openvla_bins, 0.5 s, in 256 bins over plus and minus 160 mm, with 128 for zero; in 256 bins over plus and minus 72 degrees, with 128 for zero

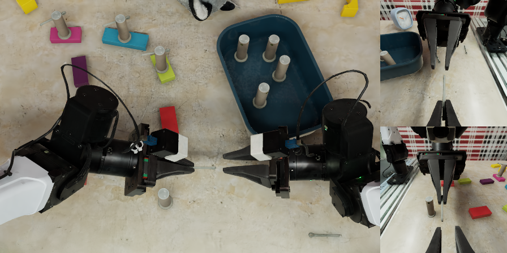R 67 59 773, -98 3 22, 4 -94 33, 15. L -8 65 775, 91 17 38, -2 94 -35, 3. Camera 853, 0 -36 -93

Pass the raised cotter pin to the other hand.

128 128 128 128 128 128 46 128 127 127 129 128 128 0
